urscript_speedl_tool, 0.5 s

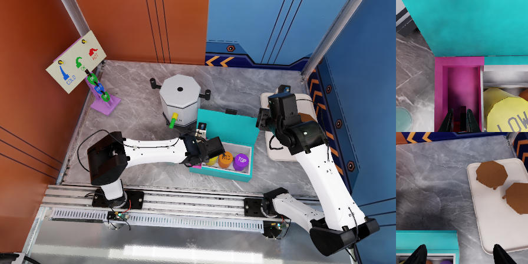R 269 636 396, 12 71 70, 98 0 -18, 68. L 17 832 350, 7 86 50, 98 3 -18, 15. Camera 913, 2 89 46, 100 -2 0

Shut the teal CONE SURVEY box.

speedl(in_tool([0.000, 0.000, 0.000, 0.00, 0.00, 0.00]), a=5) # right
rq_move(66) # right
speedl(in_tool([0.008, -0.010, -0.021, 0.02, -0.02, 0.01]), a=5) # left
rq_move(215) # left
